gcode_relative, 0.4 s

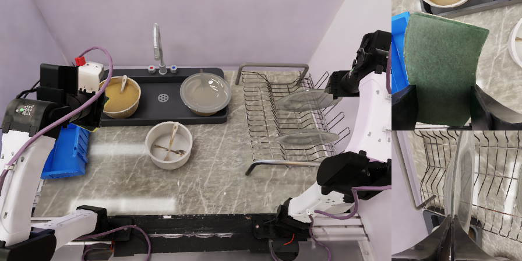R 356 -439 308, 42 -33 -84, -88 7 -47, 4. L 268 291 314, 70 5 -71, -15 -97 -21, 53. Camera -121 9 860, 51 -3 -86, -2 -100 2

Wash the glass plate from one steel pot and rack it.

T1 G91 G1 X0.5 Y0.3 Z-1.2 A0.0 B0.1 C-0.4 S0.0
T2 G91 G1 X0.0 Y0.0 Z0.0 A0.0 B0.0 C0.0 S30.1
